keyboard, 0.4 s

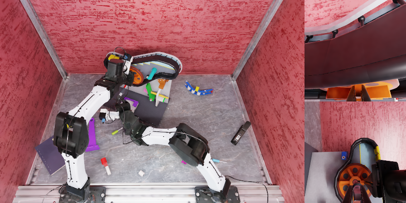R -143 757 539, -37 -1 93, 1 -100 0, 9. L -95 721 677, 33 50 80, 92 0 -38, 8. Camera 962, 2 82 57, 100 -3 0

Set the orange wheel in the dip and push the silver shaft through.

R> x9 L> x8
